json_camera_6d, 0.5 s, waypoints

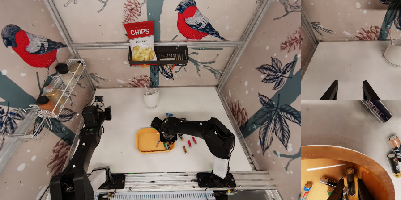R 123 259 860, 17 51 85, 98 -14 -11, 20. L -268 45 799, 5 -46 89, 100 2 -4, 37. Camera 858, -1 -63 -77
{"right": {"position": [0.123, 0.259, 0.860], "rotation": [-0.059, -0.851, 0.521, 0.984, -0.137, -0.113], "gripper": 0.020}, "left": {"position": [-0.268, 0.045, 0.799], "rotation": [0.002, -0.887, -0.461, 0.999, 0.025, -0.042], "gripper": 0.037}}

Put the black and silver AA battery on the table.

{"right": {"position": [0.116, 0.252, 0.848], "rotation": [-0.042, -0.859, 0.510, 0.992, -0.097, -0.083], "gripper": 0.021}, "left": {"position": [-0.268, 0.045, 0.799], "rotation": [0.003, -0.886, -0.463, 0.999, 0.026, -0.043], "gripper": 0.037}}
